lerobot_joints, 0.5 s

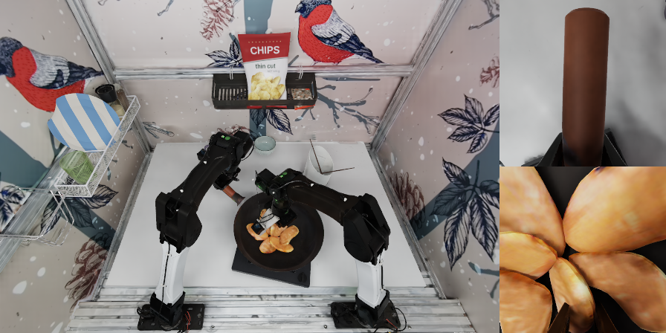R joints 43 115 95 -70 0 -84, 282 -49 83, -2 0 -100, 80 60 -2, 21. L joints -28 122 126 -91 -21 -80, 392 162 182, 20 29 -94, 80 -60 -2, 31. Camera -119 51 884, 64 0 -77, -1 -100 -1
{"right_j1.pos": 42.7, "right_j2.pos": 115.1, "right_j3.pos": 94.7, "right_j4.pos": -70.2, "right_j5.pos": 0.4, "right_j6.pos": -84.4, "right_grip.pos": 23, "left_j1.pos": -28.2, "left_j2.pos": 122.1, "left_j3.pos": 126.1, "left_j4.pos": -91.0, "left_j5.pos": -20.7, "left_j6.pos": -80.2, "left_grip.pos": 35}

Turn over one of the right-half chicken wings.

{"right_j1.pos": 43.6, "right_j2.pos": 114.7, "right_j3.pos": 96.9, "right_j4.pos": -75.2, "right_j5.pos": 1.0, "right_j6.pos": -82.2, "right_grip.pos": 3, "left_j1.pos": -28.2, "left_j2.pos": 122.1, "left_j3.pos": 126.1, "left_j4.pos": -91.0, "left_j5.pos": -20.7, "left_j6.pos": -80.2, "left_grip.pos": 27}
